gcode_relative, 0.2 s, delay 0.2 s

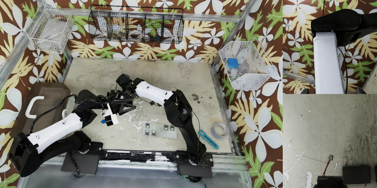R 268 126 76, 0 38 -93, 100 8 4, 22. L 139 43 344, 1 -98 17, -26 -17 -95, 49. Camera -169 -16 926, 52 3 -85, 9 -100 2

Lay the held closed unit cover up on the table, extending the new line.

T1 G91 G1 X-1.4 Y-1.5 Z-10.0 A-0.9 B0.7 C0.2 S9.2
T2 G91 G1 X0.3 Y0.0 Z-0.1 A0.0 B-0.2 C0.1 S49.4
